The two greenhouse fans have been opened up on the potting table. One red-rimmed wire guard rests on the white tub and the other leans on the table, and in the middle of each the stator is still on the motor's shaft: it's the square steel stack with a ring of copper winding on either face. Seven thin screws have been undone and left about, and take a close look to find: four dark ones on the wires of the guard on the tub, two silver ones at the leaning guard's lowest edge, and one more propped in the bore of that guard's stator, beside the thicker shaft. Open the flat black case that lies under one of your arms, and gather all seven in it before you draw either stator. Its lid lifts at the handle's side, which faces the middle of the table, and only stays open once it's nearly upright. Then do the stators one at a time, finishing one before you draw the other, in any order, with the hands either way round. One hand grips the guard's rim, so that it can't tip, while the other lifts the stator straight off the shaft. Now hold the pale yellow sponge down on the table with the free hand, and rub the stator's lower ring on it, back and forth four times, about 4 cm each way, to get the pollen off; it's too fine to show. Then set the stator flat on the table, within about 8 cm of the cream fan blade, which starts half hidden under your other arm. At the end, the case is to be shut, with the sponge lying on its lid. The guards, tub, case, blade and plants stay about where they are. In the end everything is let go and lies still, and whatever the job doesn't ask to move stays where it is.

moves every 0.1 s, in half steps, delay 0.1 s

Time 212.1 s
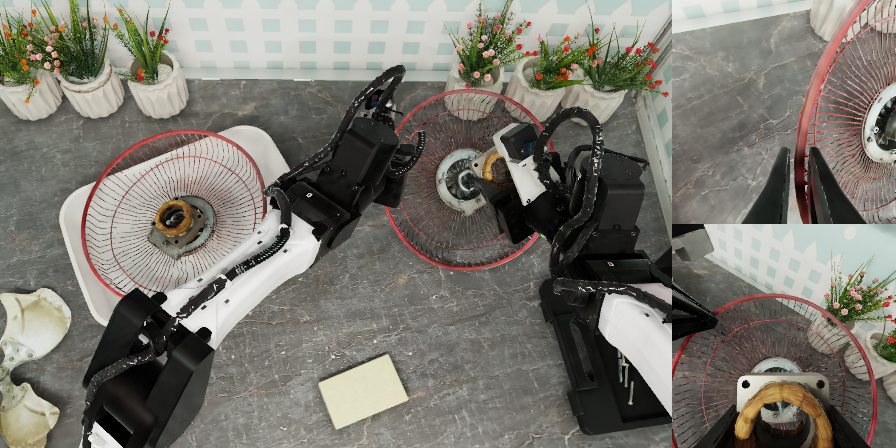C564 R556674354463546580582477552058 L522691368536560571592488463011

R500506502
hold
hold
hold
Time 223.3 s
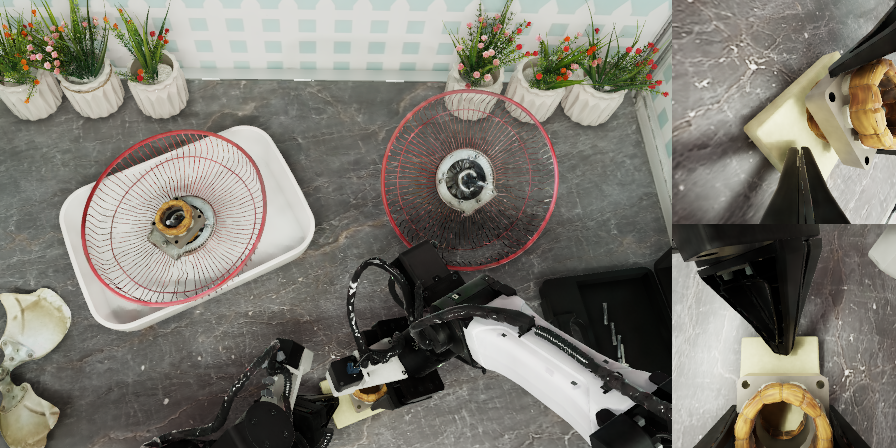C564 R514708289448583478462500592058 L503712284564559549576443469000

R550490527502496502490
R516492507502494502490
R487496488502492502490
R463496477500494500490
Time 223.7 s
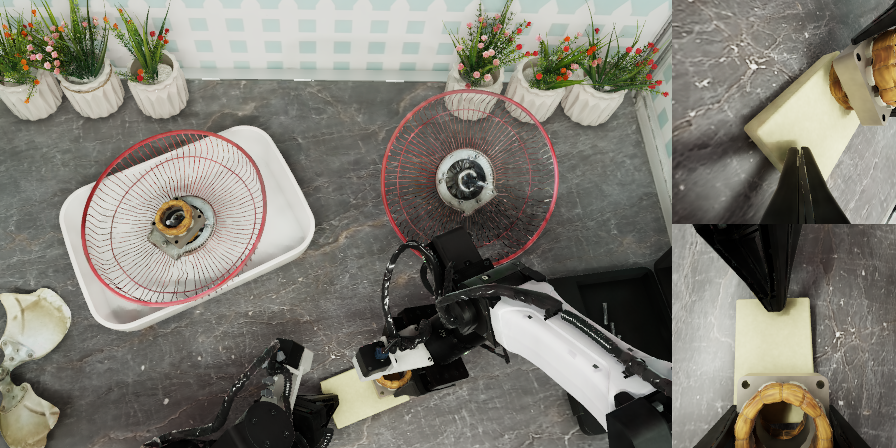C564 R521707293448583480463499593058 L503712284564559549576443469000

R447498470
R448496472
R455496476
R488496490
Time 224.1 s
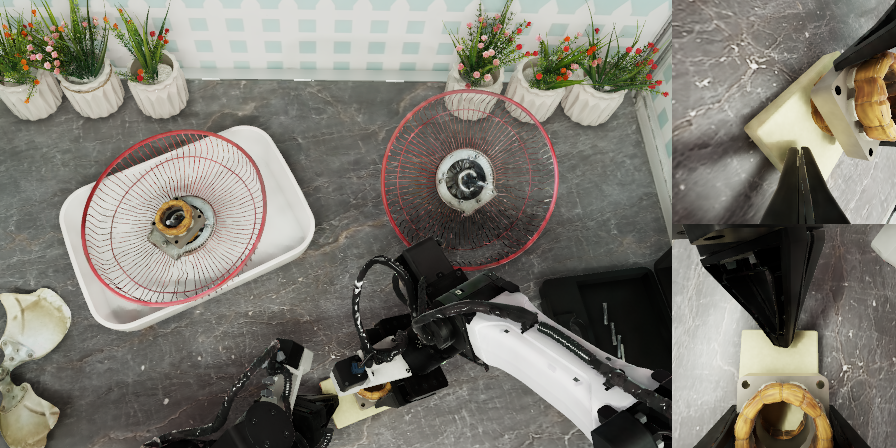C564 R513708289449583478459499591058 L503712284564559549576443469000

R516494501496506501490
R540492519
R554490528
R557488530
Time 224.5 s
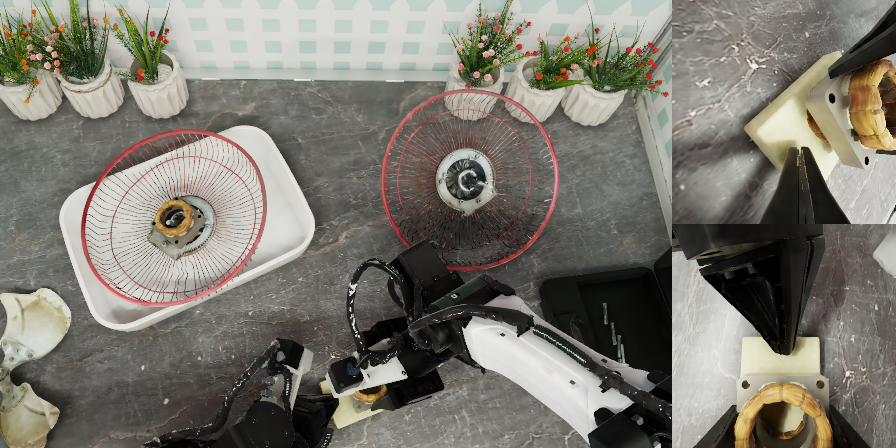C564 R514708289448583478461500592058 L503712284564559549576443469000

R550490527502498502490
R518492507502494502490
R487496488502492502490
R463496477500494500490
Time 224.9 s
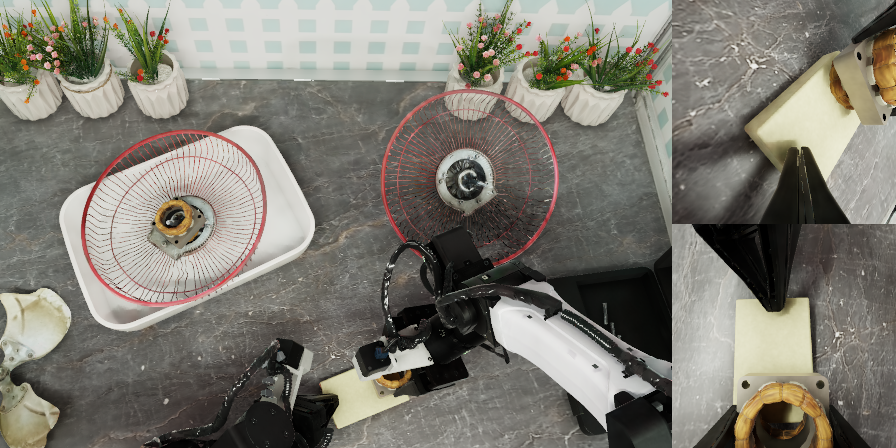C564 R521707293448583480463499593058 L503712284564559549576443469000

R447496470
R447496470
R455496476
R488496490
